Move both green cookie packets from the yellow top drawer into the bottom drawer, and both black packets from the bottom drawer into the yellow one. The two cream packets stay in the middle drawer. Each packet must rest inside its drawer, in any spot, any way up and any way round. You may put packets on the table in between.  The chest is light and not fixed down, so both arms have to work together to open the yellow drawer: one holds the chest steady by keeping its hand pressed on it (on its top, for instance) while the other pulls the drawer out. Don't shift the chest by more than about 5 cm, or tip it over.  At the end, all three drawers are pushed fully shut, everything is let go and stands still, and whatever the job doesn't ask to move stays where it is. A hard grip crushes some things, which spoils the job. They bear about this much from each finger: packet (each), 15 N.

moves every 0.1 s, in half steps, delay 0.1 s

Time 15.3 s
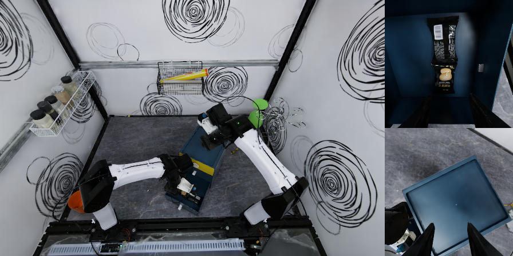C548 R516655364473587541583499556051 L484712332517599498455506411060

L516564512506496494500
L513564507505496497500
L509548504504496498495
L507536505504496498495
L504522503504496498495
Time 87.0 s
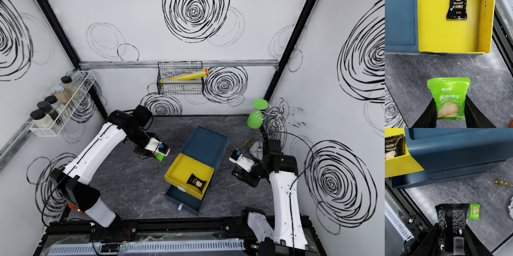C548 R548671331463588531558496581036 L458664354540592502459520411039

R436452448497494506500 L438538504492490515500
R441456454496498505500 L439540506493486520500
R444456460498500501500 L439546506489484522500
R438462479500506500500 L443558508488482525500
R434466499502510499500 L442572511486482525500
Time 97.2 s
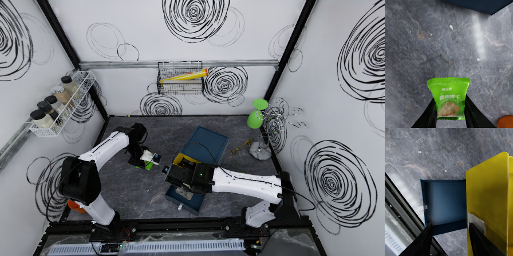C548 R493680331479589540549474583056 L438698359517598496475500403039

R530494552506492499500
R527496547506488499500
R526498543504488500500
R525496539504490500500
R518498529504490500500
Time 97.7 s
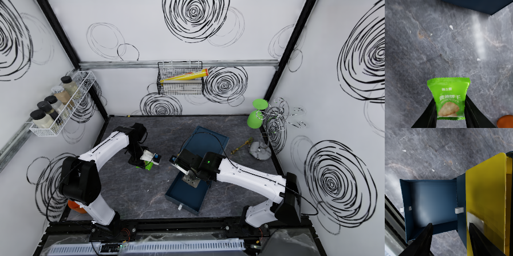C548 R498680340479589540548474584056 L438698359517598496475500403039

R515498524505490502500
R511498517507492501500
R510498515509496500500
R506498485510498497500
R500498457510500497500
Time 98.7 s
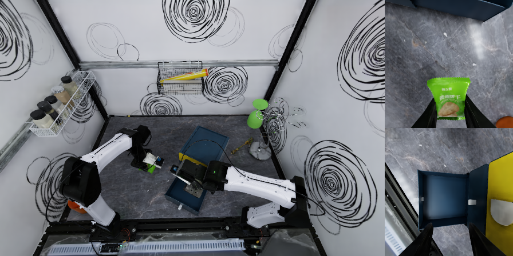C548 R500680325475590536543477587056 L444699354516598493469498405039

R600522466493518492500 L568492470509504495500
R578518476496514493500 L552494483509500495500
R575520475493512492505 L552496483509500495500
R578526472491510491505 L556494481509500495500
R592530464489510492500 L568494475509502495500
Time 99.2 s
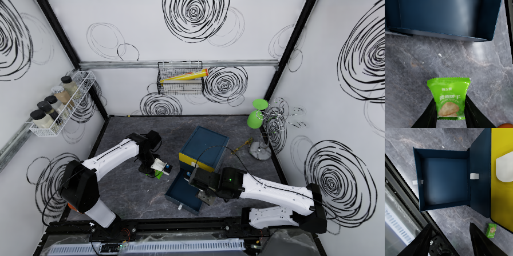C548 R516683319481592533551480584060 L456699346516598494463500407039

R574522469490508494500 L554494482509502495500
R575522471490510494500 L553494485509500495500
R579528473488510491500 L557494483509500495500
R595536469485510490500 L569494476509502495500
R575528475488508491500 L557494483509502495500
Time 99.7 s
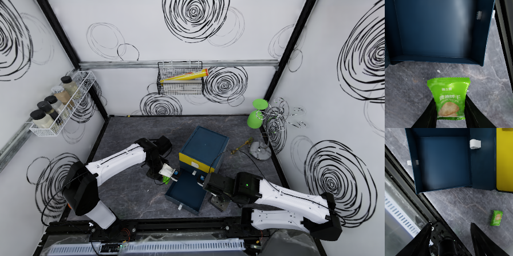C548 R530686314483594528557486581060 L467699339516598494457502410039

R577530486489506492500 L559494486509500495500
R579534498489504492500 L563494486509500495500
R592544507488504491500 L576494481511502494500
R565532499491494491500 L565494490508500493500
R552534508492484493500 L560496497508498493500
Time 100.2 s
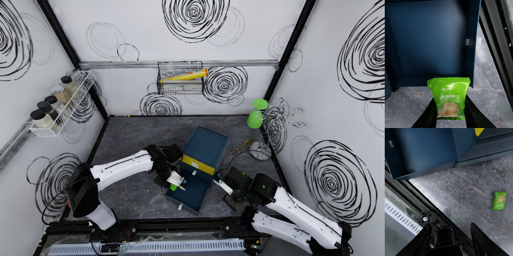C548 R544690316488596526569489571060 L475699332516599495453503412039

R545538524491478496500 L558496498508498493500
R557542542492484498500 L565496494508500493500
R532532530496474500500 L557496496508502493500
R522532536498466501500 L540496506506498494500
R525534546499470503500 L525494516506496494500
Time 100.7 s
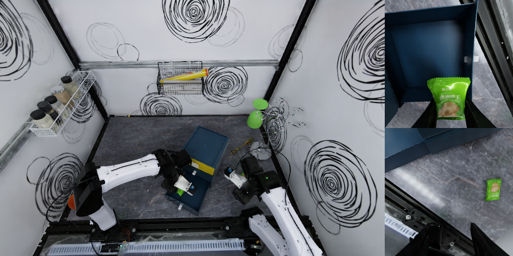C548 R554695322490597520569492572060 L482699329516599496451505413039

R540538558497480504500 L521494518506496494500
R526532545499480503500 L520494516506496494500
R526532548501478502500 L520496516506496494500
R528532551504482503500 L518496513504498495500
R541536560501490502500 L514498509
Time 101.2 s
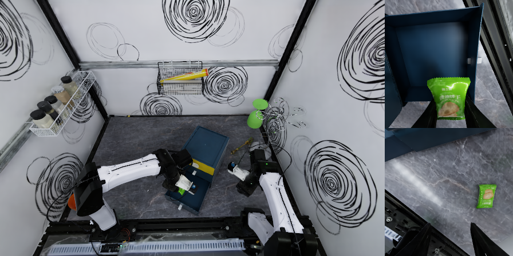C548 R562700332489598516568496573060 L483699330518598498453507412039

R529528546501490502500 L507500505
R530524552503488501500
R535516556507490501500
R540516560505494502500
R534518554504494500500
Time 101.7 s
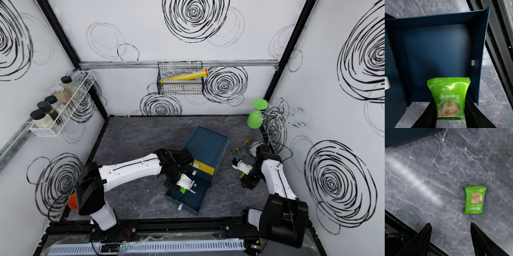C548 R571707342488599511569500572060 L484698331519598499453508412039

R526514543504492500500
R519510535504492500500
R517506527503494501500
R511506521503494501500
R509504516501494502500
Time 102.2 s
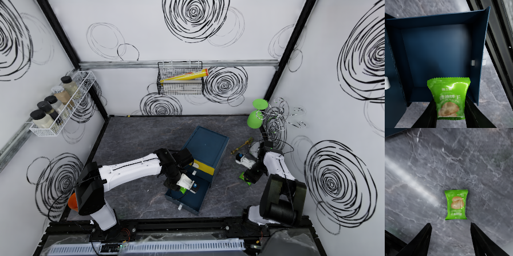C548 R576710349489599512569499572060 L484698331519598499453508412039

R507504512501494502500
R507504512501494502500
R507504512
R505504509
R501502506
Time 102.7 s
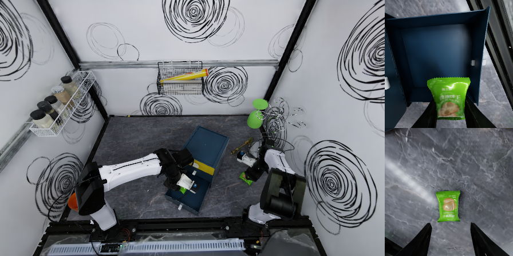C548 R579712352489599512569499572060 L484699331519598499453508412039

hold
R495500498
R494500497
R494500497
R494500497
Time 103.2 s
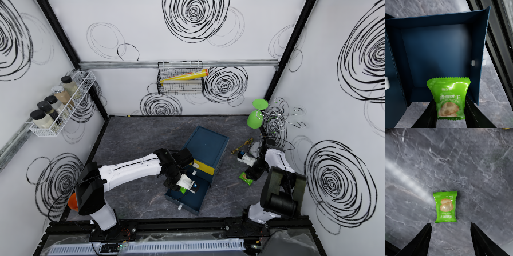C548 R579712353489599512568499573060 L484699331519598499453508412039

R495500496
R495500496
R497500495
R497500495
R498500496
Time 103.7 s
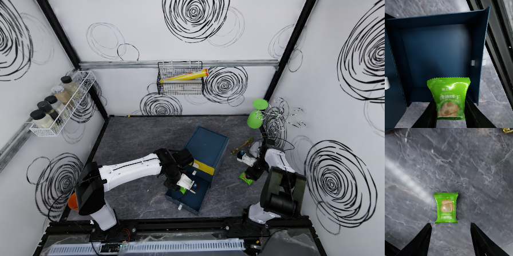C548 R578712353488598513567499574060 L484699331519598499453508412039

R498500496
hold
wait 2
L502520499
L504540500
R498514496 L505570502497500499500
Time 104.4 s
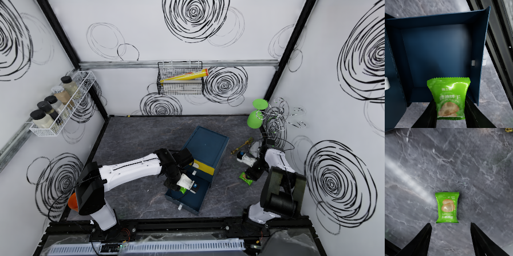C548 R578712352487598512567500574060 L485701331518598499453508412039

R496530493 L508590502
R496532493 L509572504
R496542497 L511560508500500491500
R498550508 L513552511501500490500
R496556509 L509554509501500490500
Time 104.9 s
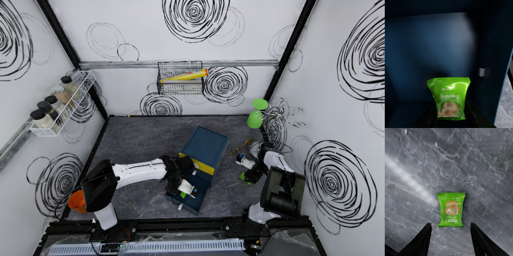C548 R577717350487599511567500574060 L484714331517599497453506412039

R495554512 L506556511499500494500
R499542514502502499496 L503540510499500494500
R500532513 L505528509501500493500
R500524509502502499495 L505514504501500493517
R500516504500502500495 L501510502500500496517
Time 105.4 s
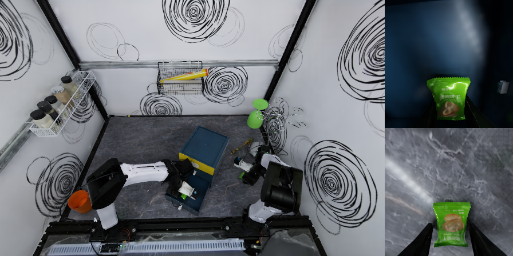C548 R577724352487599512567500575055 L485721332518598498453507412050

R499512503500502500495 L501506502498500496510
R498510501500502500495 L498506501
R498510501498502501495 L497506499
R497510499498502501495 L497506499
R498510496498502501495 L497506499
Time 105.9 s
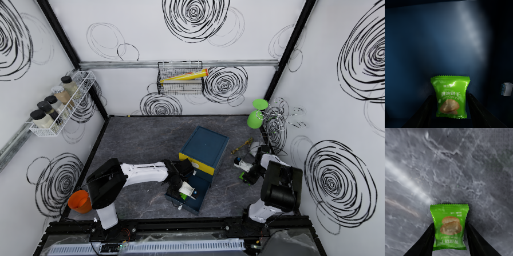C548 R577724352488598512567499574046 L485721332520598498453508412055

R498508496498500501495 L496506497
R497508495498500501495 L497504499
R496508493496500500495
R498508492496500500495
R498508492496500500495
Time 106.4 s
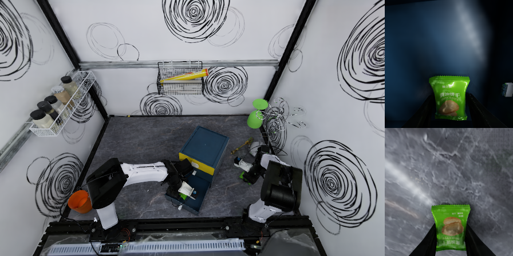C548 R577724352487598513567499574039 L485722332520598497453507412055

R499508494
R499508494
R498508492
R496480488496500500508 L499474498
R493452483 L500448496
R489412479 L500408496
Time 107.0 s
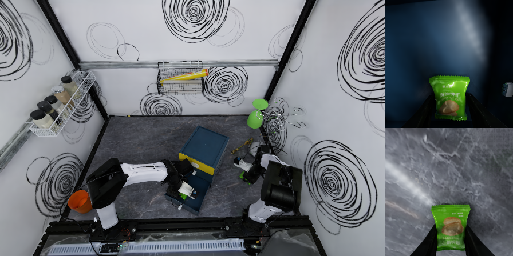C548 R576724351487598511567501574038 L484722332519598496453506412055

R489374479 L505370497
R492358486 L505354497504500495500
R490366478 L499360489
R491414471 L487410484
R492452473494500501500 L482450480497500506500
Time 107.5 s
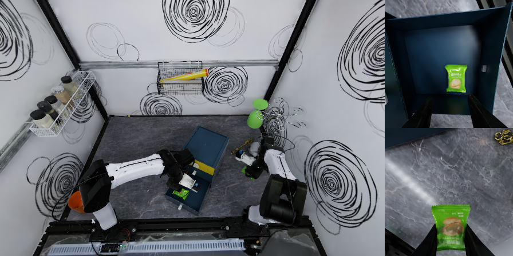C548 R574703351487598514567498574038 L487701334522597499453510412055

R497476477 L483476482497500506500
R501478490 L491478487
R504478498 L500476491
R504478500 L503476494
R505478504505500497500 L504476495
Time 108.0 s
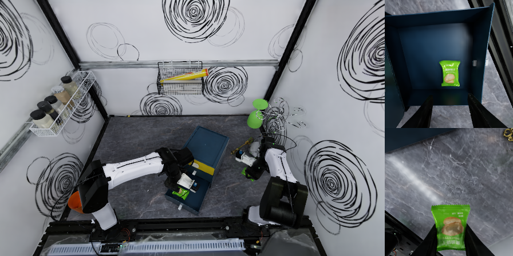C548 R573702347486599509567503574038 L485700332518598496453505412055

R506482506505500497500 L504480498504500495500
R505492504 L501486502
R503500501 L501494502
hold
hold
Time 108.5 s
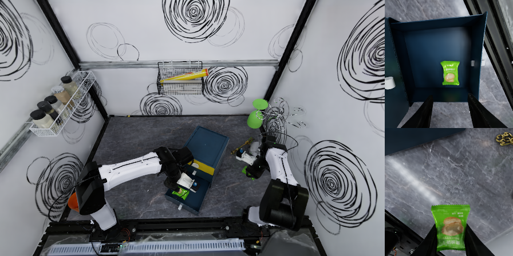C548 R574700348487598511567500574038 L485697331520598498453508412055

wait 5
R482500476501498497500 L477502499497490499500
R464498454501496497500 L453502498495482496500
R461498448 L448502496495480496500
R453500439498498501500 L440500498493476492500
R452506433494500501500 L441500500493474490500
R444508421494500501500 L432506496490470490500
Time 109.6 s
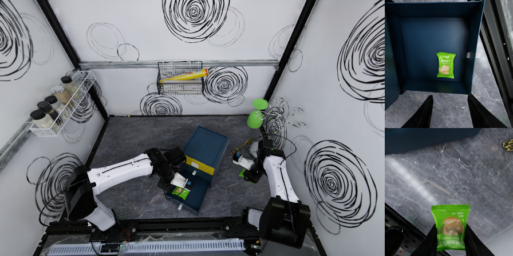C548 R565698339488598515562495578038 L474697331522598499465507407055

R460506438494502501500 L452506496491478491500
R462506439492504502500 L456504494490478490500
R458508434491504500500 L451506493490476490500
R446508422491502500500 L433508490489470488500
R461508437491506500500 L452504492490478490500
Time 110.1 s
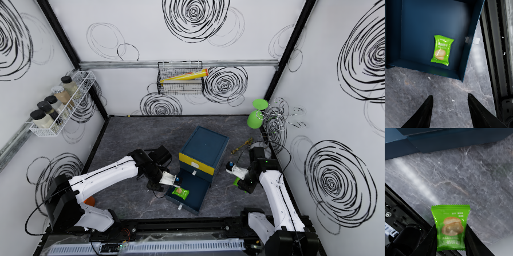C548 R556697328487598516558494581038 L463697331526597501480506402055

R467506438491510500500 L457504492490478490500
R465510435490512499500 L456510490488478491500
R452510424492506498500 L440514485488472491500
R471508443495512498500 L456508485491480491500
R470508453494520497500 L468508483490480490500
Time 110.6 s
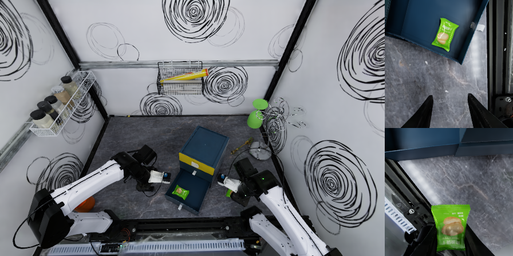C548 R546696315485598515550495587038 L453696331531595504497506400055

R461508457495522496500 L475514484490478490500
R439508451498512496500 L468520483491472487500
R461506471498522496500 L479514486494478489500
R453506501501528497500 L493512490498478488500
R436504521504526500500 L503514494499476485500
